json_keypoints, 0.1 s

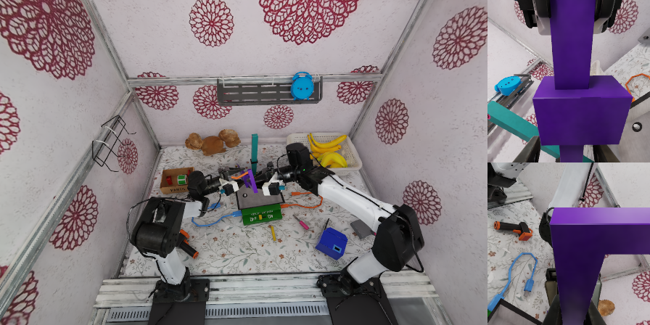R 278 38 293, -8 97 -24, 57 24 78, 18. L 357 68 232, 29 -95 9, -56 -24 -79, 48. Camera -121 67 881, 64 -1 -77, -3 -100 -2
{"right": {"points": [287.6, -78.0, 322.4, 267.6, 33.4, 278.3, 289.3, 42.6, 307.9]}, "left": {"points": [322.4, 182.1, 221.3, 337.8, 59.4, 204.8, 376.2, 76.0, 258.7]}}

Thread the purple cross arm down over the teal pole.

{"right": {"points": [287.6, -78.0, 322.3, 272.7, 35.6, 285.3, 284.2, 40.5, 301.0]}, "left": {"points": [325.2, 180.2, 218.9, 340.3, 57.6, 202.2, 379.0, 73.9, 255.4]}}
